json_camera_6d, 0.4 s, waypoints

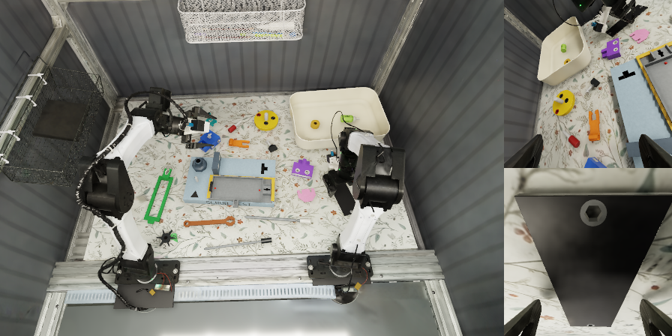R 326 80 1032, 9 70 71, 96 -26 13, 93. L -135 -121 949, 89 10 44, -12 99 2, 84. Camera 959, -3 -50 -86
{"right": {"position": [0.326, 0.080, 1.032], "rotation": [-0.275, -0.670, 0.689, 0.957, -0.257, 0.131], "gripper": 0.093}, "left": {"position": [-0.135, -0.121, 0.949], "rotation": [0.438, 0.068, -0.896, -0.120, 0.993, 0.017], "gripper": 0.084}}

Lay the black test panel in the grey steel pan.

{"right": {"position": [0.326, 0.084, 1.039], "rotation": [-0.275, -0.666, 0.694, 0.957, -0.258, 0.132], "gripper": 0.093}, "left": {"position": [-0.135, -0.121, 0.949], "rotation": [0.440, 0.067, -0.896, -0.119, 0.993, 0.016], "gripper": 0.084}}
